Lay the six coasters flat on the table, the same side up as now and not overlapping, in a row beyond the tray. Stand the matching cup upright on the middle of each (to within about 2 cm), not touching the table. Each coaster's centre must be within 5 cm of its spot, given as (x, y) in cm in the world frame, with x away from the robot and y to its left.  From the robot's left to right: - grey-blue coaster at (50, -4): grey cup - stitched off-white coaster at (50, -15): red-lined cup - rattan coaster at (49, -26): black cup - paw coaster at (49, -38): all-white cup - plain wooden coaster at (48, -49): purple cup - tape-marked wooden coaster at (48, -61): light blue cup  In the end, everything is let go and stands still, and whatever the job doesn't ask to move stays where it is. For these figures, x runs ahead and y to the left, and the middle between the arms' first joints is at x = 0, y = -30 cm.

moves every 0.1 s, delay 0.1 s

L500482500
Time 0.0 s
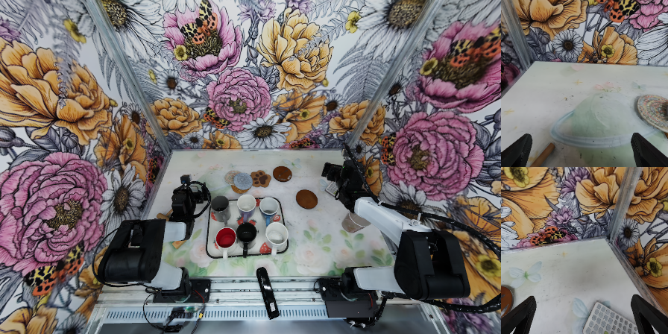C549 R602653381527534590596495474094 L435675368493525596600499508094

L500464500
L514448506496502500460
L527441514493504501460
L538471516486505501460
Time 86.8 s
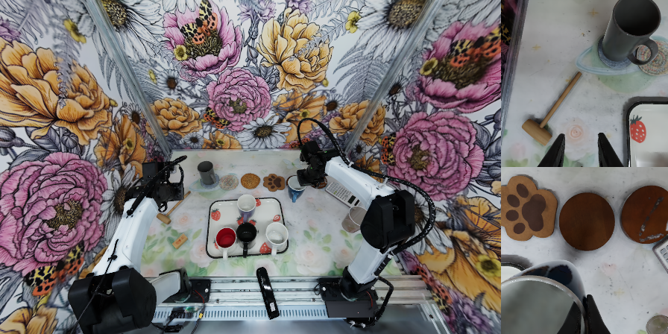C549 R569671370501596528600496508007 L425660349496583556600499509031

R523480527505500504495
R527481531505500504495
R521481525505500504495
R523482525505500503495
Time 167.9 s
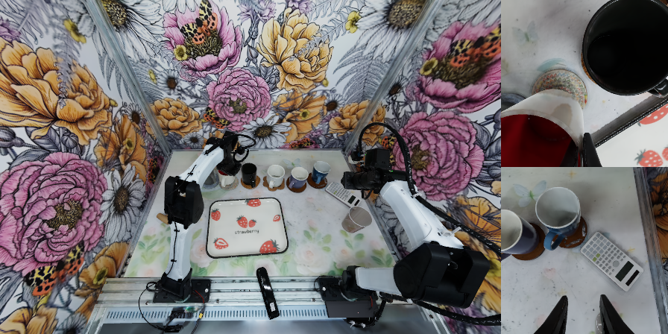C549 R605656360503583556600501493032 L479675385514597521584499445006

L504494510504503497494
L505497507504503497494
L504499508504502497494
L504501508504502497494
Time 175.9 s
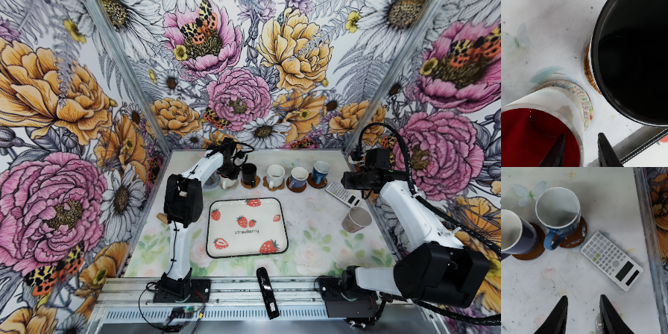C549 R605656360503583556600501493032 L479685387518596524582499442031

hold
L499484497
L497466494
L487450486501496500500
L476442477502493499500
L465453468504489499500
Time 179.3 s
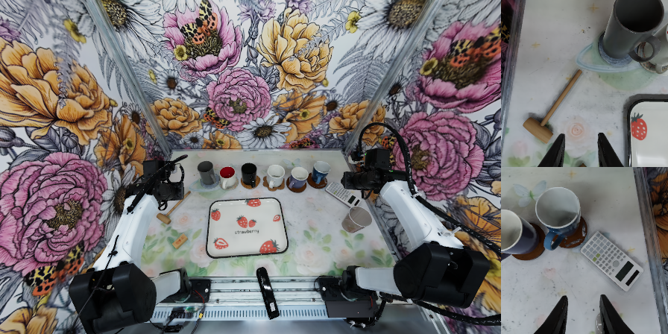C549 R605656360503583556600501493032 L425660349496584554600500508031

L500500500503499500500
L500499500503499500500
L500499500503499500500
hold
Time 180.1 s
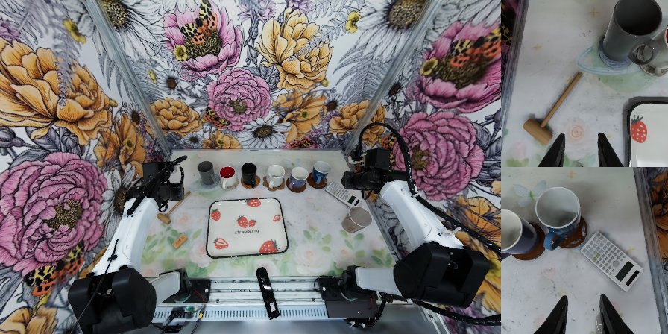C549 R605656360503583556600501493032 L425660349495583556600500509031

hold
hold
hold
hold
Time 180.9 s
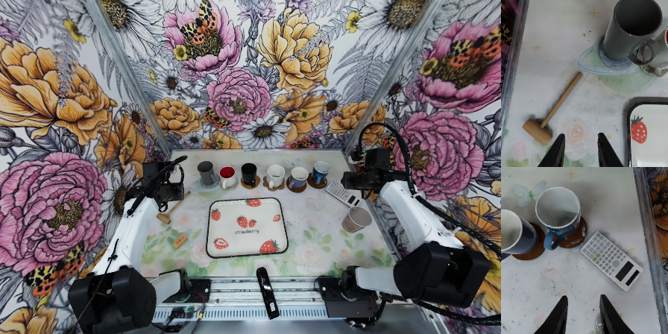C549 R605656360503583556600501493032 L425660349495583556600500509031

hold
hold
hold
hold
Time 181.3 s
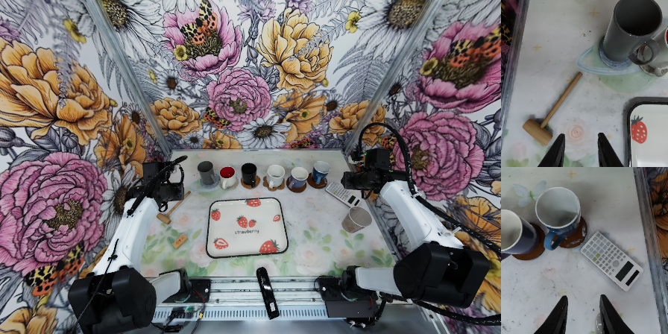C549 R605656360503583556600501493032 L425660349495583556600500509031

done
